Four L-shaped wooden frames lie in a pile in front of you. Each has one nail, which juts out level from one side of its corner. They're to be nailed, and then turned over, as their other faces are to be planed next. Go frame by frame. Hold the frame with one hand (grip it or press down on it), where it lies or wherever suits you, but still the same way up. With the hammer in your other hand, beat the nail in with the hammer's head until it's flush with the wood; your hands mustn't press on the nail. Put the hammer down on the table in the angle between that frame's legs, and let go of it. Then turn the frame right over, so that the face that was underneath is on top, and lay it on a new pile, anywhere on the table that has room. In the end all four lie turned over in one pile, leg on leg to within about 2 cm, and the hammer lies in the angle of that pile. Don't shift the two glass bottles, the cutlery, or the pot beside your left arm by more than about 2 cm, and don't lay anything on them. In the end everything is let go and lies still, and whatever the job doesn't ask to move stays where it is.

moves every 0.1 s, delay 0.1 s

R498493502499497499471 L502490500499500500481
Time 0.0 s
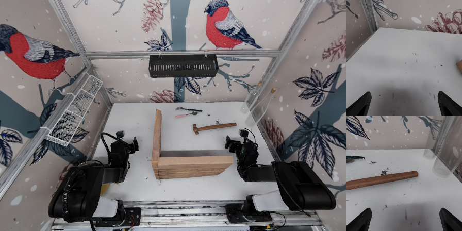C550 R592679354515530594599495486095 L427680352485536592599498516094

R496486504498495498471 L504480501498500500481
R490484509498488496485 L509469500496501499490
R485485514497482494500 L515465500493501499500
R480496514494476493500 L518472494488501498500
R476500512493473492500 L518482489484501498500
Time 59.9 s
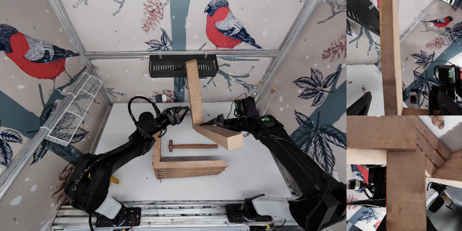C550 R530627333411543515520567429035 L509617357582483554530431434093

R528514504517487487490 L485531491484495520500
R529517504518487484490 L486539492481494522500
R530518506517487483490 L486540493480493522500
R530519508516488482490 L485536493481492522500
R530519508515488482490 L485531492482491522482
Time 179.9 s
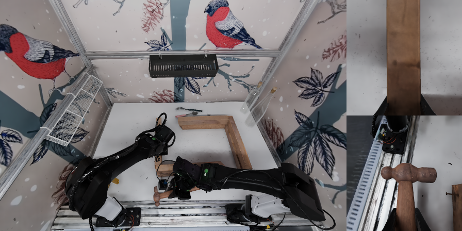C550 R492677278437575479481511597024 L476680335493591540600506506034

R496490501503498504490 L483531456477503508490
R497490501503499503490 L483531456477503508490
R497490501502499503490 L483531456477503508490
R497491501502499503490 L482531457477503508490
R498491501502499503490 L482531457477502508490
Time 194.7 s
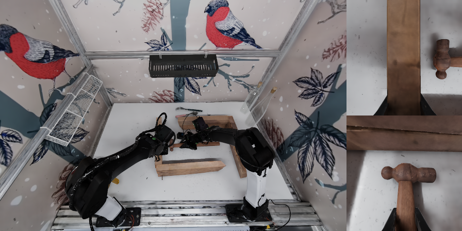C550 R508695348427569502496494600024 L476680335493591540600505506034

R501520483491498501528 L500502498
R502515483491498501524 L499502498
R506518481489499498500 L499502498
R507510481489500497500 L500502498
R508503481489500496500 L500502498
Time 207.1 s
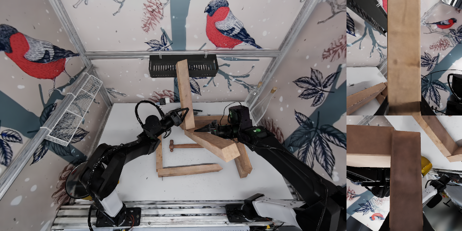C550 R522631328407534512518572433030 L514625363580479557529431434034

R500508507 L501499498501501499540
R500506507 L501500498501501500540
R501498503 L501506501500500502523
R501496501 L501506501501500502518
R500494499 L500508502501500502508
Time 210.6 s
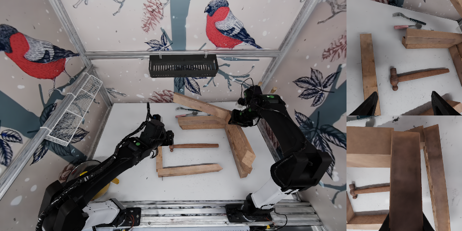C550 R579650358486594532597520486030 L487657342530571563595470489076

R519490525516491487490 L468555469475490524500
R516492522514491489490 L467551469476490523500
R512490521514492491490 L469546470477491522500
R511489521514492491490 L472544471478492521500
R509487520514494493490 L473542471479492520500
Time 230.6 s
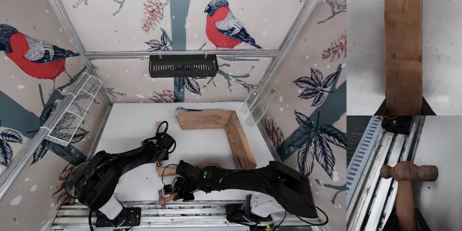C550 R497689278441577477473509596024 L476694333492592539599505509034

R490496504502501505490 L485527460480502506490
R490496504502501505490 L485527460480502506490
R490496504502501505490 L485527460480502506490
R490496504502501505490 L485527460480502506490
R492496503502501504490 L485527460480502506490
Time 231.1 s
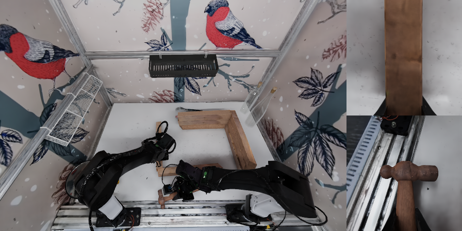C550 R496689278440576477473508596024 L476694333492592539599505509034

R495497502501501503490 L485527460480502506490
R498499501 L485527460480502506490
L485527460480502506490
L485527460480502506490
L485527461480502506490
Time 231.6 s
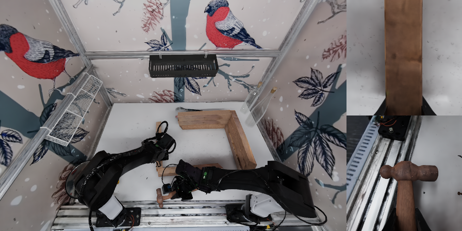C550 R494689279437575479474506596024 L476694333492592539599505509034

L485527460480502506490
R501506499507503496490 L485527460480502506490
R502513499513507492490 L485527460480502506490
R505514514516513490490 L485527460480502506490
R508512534517519491490 L485527460480502506490
R514504549505517496490 L485527460480502506490
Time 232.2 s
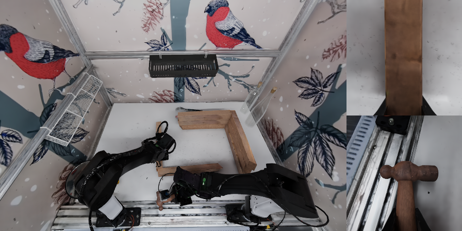C550 R494692278441581491479496598024 L476694333492592539599505509034

R519499552493512501490 L485527460480502506490
R518498552493513502490 L485527460480502506490
R514498542497513502490 L485527460480502506490
R505498522501508501490 L484527460480503507490
R499497507501502501490 L484527460480503507490
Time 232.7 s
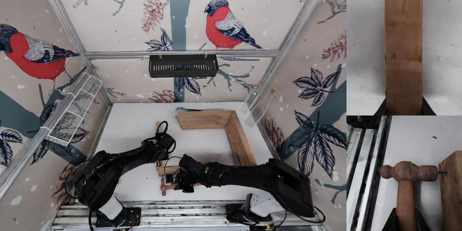C550 R498691289438578490489504599024 L476694334492592539599505510034

R494491496497497505490 L484527459480503507490
R490486485492493509490 L484527459480503507490
R488489473495488507490 L484527460480503507490
R488494462499485504490 L484527460480503507490
R493503467507491497490 L484527460480503507490
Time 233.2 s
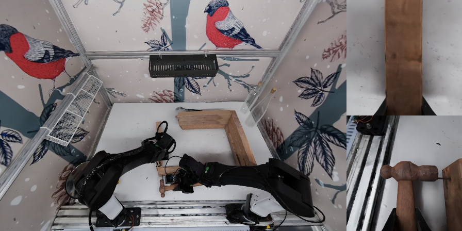C550 R496689285436575484482506598024 L476694334492592539599505510034

R497509479513498492490 L484527460480503507490
R504511512517510490490 L484527460480503507490
R509510538518519491490 L484527460480503507490
R515504550506517496490 L484527460480503507490
R519498552493512501490 L484527460480503507490
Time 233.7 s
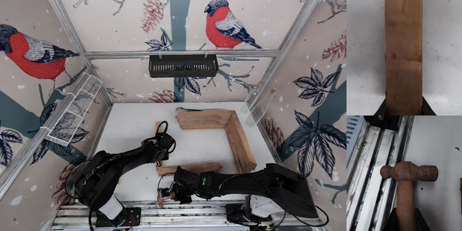C550 R495692283442581496485494599024 L476694334492592539599505510034

R518497551493513502490 L484527460480503507490
R514496542497513502490 L484527460480503507490
R504497522501507501490 L484527460480503507490
R498496506501502501490 L484527460480503507490
R493491495497497505490 L484527460480503507490
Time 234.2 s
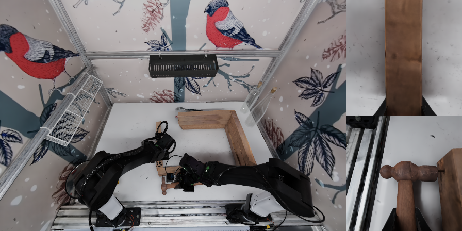C550 R499691290438578490490504599024 L476694334492592539599504510034

R489485485492493509490 L484527460480503507490
R488488474495489507490 L484527460480503507490
R488493462499485504490 L484527460480503507490
R492502467507490497490 L484527460480503507490
R496508479513498492490 L484527460480503507490
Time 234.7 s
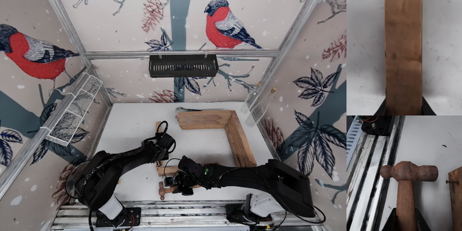C550 R495690281437576482478506597024 L476694334492592539599504510034

R503510512517510491490 L484527460480503507490
R508509538518519491490 L484527460480503507490
R514503550506517496490 L484527460480503507490
R519498552493512501490 L484527460480503507490
R519496551493513502490 L484527460480503507490
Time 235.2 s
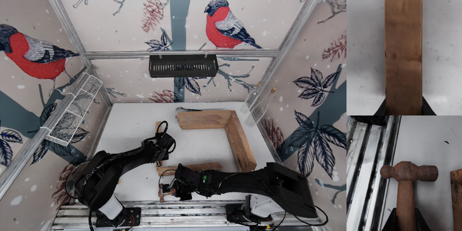C550 R497692289441581499492495600024 L476694334492592539599504510034

R514496542497513502490 L484527460480503507490
R505497521500507501490 L484527459480503507490
R498496506501501501490 L484527459480503507490
R493490495496497505490 L484527459480503507490
R489485485492492509490 L484527459480503507490
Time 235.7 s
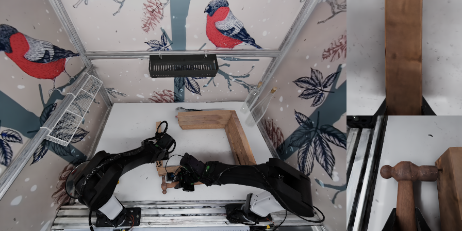C550 R499691291438578491491504599024 L476694334492592539599504510034

R487488473495488507490 L484527459480503507490
R487492462499485504490 L484527459480503507490
R491501468507491497490 L484527459480503507490
R495508480513498492490 L484527459480503507490
R502509513517510491490 L484527459480503507490
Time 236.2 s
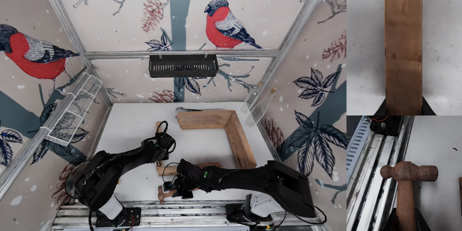C550 R495691279439577483477503597024 L476694334492592539599504510034

R508509538518519491490 L484527459480503507490
R514503549506517496490 L484527459480503507490
R519497552493512501490 L484527459480503507490
R518496552493513503490 L484527459480503507490
R514496543497513502490 L484527459480503507490
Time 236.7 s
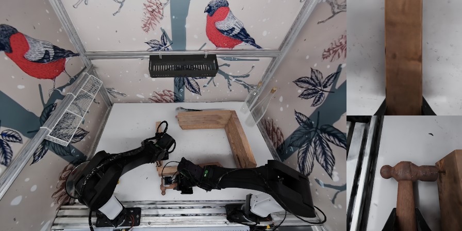C550 R499692292439579494492501600024 L476694334492592539599504510034

R503496521501507501490 L484527459480503507490
R497495506501501502490 L484527459480503507490
R492489495497497506490 L484527459480503507490
R488484485492492510490 L484527459480503507490
R486487472495488508490 L484527459480503507490
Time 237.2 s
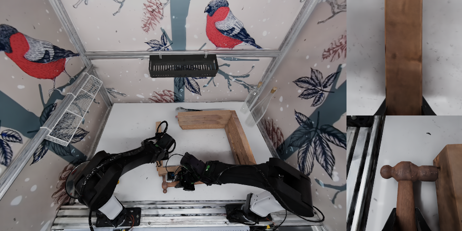C550 R499691291437577490491505599024 L476694334492592539599504510034

R486492462499485504490 L484527459480503507490
R491502467507491497490 L484527459480503507490
R496508479513498492490 L484527459480503507490
R503510513517511491490 L484527459480503507490
R508509538518519491490 L484527459480503507490
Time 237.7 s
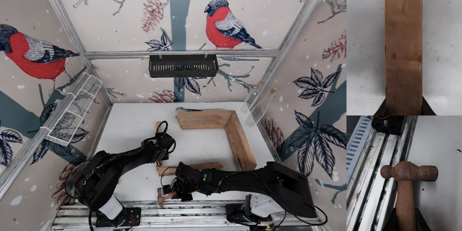C550 R495691279440579488479499598024 L476694334492592539599504510034

R515503550505517496490 L484527459480503507490
R520498551493511501490 L484527459480503507490
R519496551493513502490 L484527459480503507490
R515496542497513502490 L484527459480503507490
R504496519500507501490 L484527459480503508490
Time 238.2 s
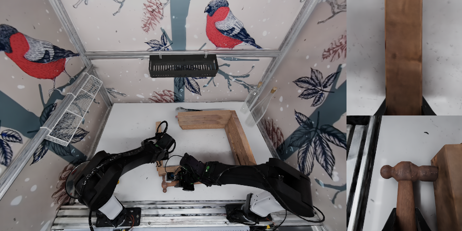C550 R500692293439579493493503600024 L476694334492592539599504510034

R497495505501501502490 L484527459480503508490
R496495504 L484527459480503508490
R493491496498497505490 L484527459480503507490
R490487490494495508490 L484527459480503508490
R488484484492492509490 L484527459480503508490
R489487480494491507490 L484527459480503508490
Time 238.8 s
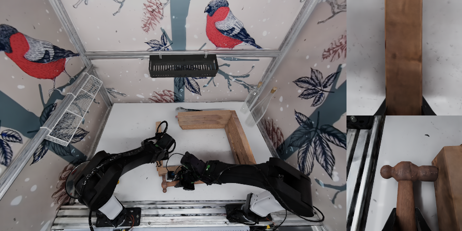C550 R499690291436576489490506599024 L476694334492592539599504510034

R491491480497491505490 L484527459480503508490
R492493481499492503490 L484527459480503508490
R493495484500493502490 L484527459480503507490
R495496487501494502490 L484527459480503507490
R495496489501495501490 L484527459480503508490
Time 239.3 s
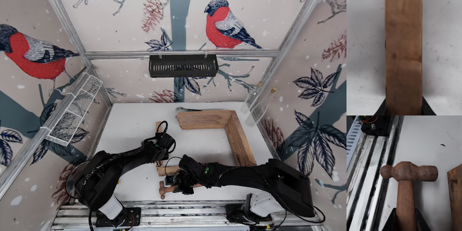C550 R496690285436575483483508598024 L476694334492592539599504510034

R496497491502495501490 L484527459480503508490
R496497491502495501490 L484527459480503508490
R497497495502496501490 L484527459480503507490
R498497498502497501490 L484527459480503508490
R498497501 L484527459480503508490
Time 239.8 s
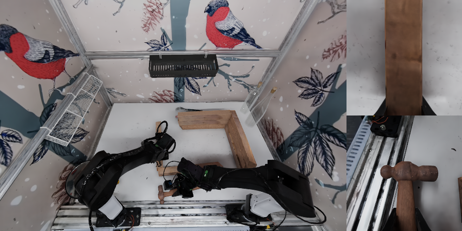C550 R496690282436575480479507597024 L476694334492592539599504510034

R498497501 L484527459480503507490
R498497501 L484527459480503507490
R498497501 L484527459480503508490
R498497501 L484527459480503508490
R498497501 L484527459480503508490
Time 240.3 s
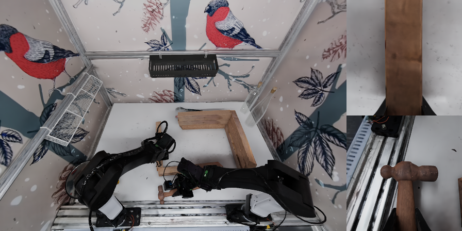C550 R496690282436575480478506597024 L476694334492592539599504510034

R498497501 L484527459480503507490
R498497501 L484527459480503507490
R499498501 L484527459480503508490
L484527459480503508490
L484527459480503507490
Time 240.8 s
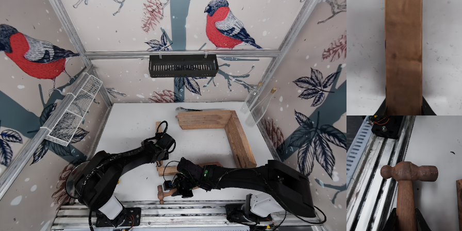C550 R495689282436574481477505597024 L476694334492592539599504510034

L484527459480503508490
L484527459480503508490
L484527459480503508490
L484527459480503507490
R500504502506505496490 L484527459480503507490
R500509504512509491490 L484527459480503508490
R504510518516515490490 L484527459480503508490
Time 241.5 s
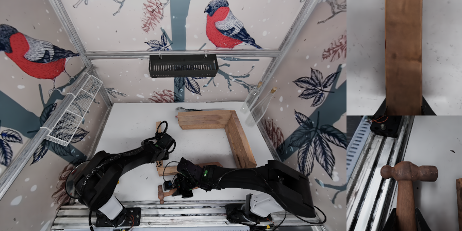C550 R495690282438577485478502598024 L476694334492592539599504510034

R508509535517521490490 L484527459480503508490
R515504547505518496490 L484527459480503508490
R520498550493513502490 L484527459480503508490
R518495551493514504490 L484527459480503508490
R513495543497514504490 L484527459480503508490
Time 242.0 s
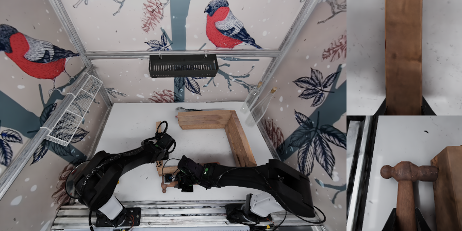C550 R500692294441580495494501600024 L476694334492592539599504510034

R501495520501508503490 L484527459480503508490
R494494506501502504490 L484527459480503508490
R488488495497498508490 L484527459480503508490
R484483485492494512490 L484527459480504508490
R482486472495489509490 L484527459480504508490
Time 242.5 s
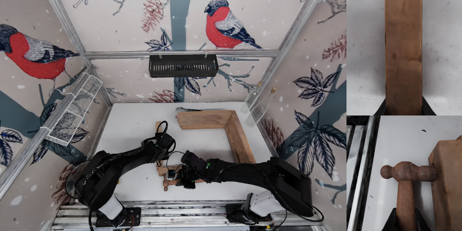C550 R500691293438578491492506600024 L476694334492592540599504510034

R482492462499486506490 L484527459480503508490
R487501467507491498490 L484527459480503508490
R493508479513499493490 L484527459480504508490
R501510511517511492490 L484527459480504508490
R508510536518520491490 L484527459480503508490
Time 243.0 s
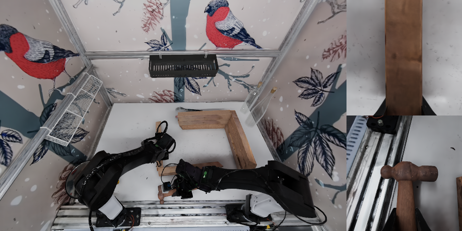C550 R495691281441580489480499598024 L476694334492592540599504510034

R515504549505518497490 L484527459480503508490
R520498551493513502490 L484527459480504508490
R519496551493514504490 L484527459480504508490
R513496541497514503490 L484527459480503508490
R501496522501509503490 L483527458479504508490
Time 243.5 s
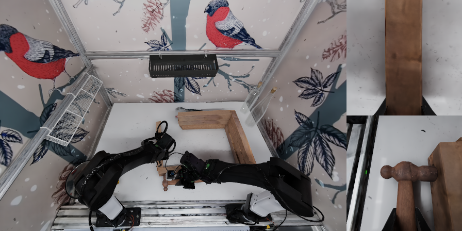C550 R501691294440580493493504600024 L476694334493591540599503511034

R494495507502504503490 L483527458479504508490
R494495507502503503490 L483527458479504508490
R490490498498500507490 L483527458479504508490
R487487492495497509490 L483527458479504508490
R484484486493494511490 L483527458479504508490
R486487483495493509490 L483527458479504508490
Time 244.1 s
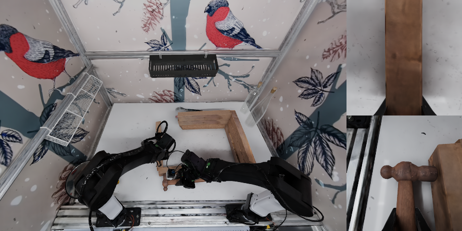C550 R500690293437577490492507599024 L476694334493591540599503511034

R488491481497493506490 L483527458479504508490
R490495481499493504490 L483527458479504508490
R492496483500494503490 L483527458479504508490
R493497487500495503490 L483527458479504508490
R493497488501496502490 L483527458479504508490
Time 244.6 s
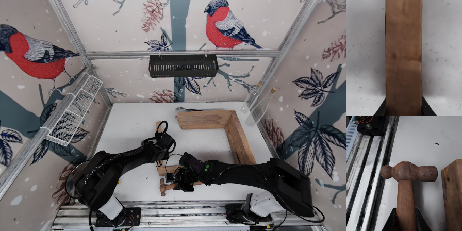C550 R497689288436575484485508598024 L476694334493591540599503511034

R494498489501496502490 L483527458479504508490
R494498489502496502490 L483527458479504508490
R495498494502497502490 L483527458479504508490
R496498497502499502490 L483527458479504508490
R497498499 L483527458479504508490
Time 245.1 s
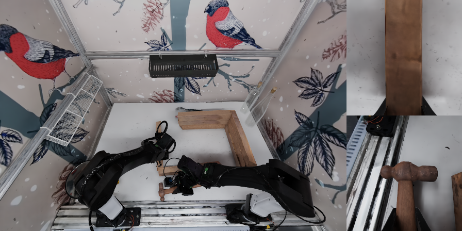C550 R496689284437575482481507598024 L476694334493591540599503511034

R497498500 L483527458479504508490
R497498500 L483527458479504508490
R497498500 L483527458479504508490
R497498500 L483527458479504508490
R498499499 L483527458479504508490
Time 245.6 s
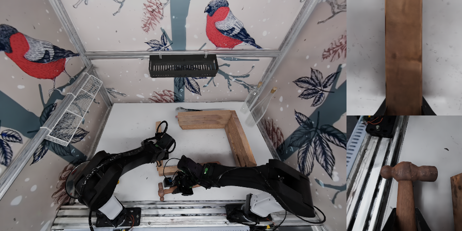C550 R495688284436575483480506598024 L476694334493591540599503511034

L483527458479504508490
L483527458479504508490
R502501500 L483527458479504508490
R502501499 L483527458479504508490
R502502499 L483527458479504508490
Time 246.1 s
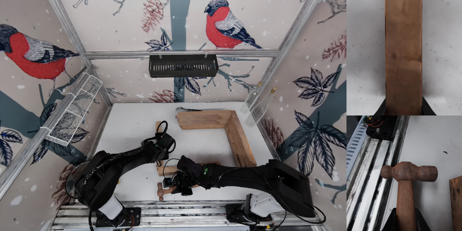C550 R495688284435574483480505598024 L476694334493591540599503511034

R502502499 L483527458479504508490
R502502499 L483527458479504508490
R502501500 L483527458479504508490
L483527458479504508490
L483527458479504508490
L483527458479504508490
R507486502 L487523466483503506490
R514473504500501500490 L490519473487502504490
R517465505 L493516478489502503490
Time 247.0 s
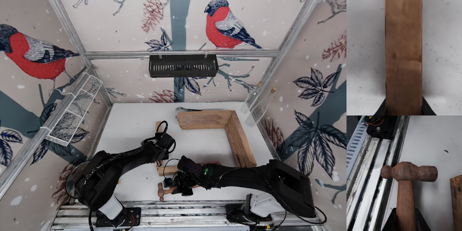C550 R496686284436575483480505598024 L476694334493591540599503511034

R521464511500502500490 L496510487494501502490
R524467517 L499503496498500501490
R523476515499500499490 L499501498499500501490
R524480517 L499502497
R525483519498498500490 L499502497
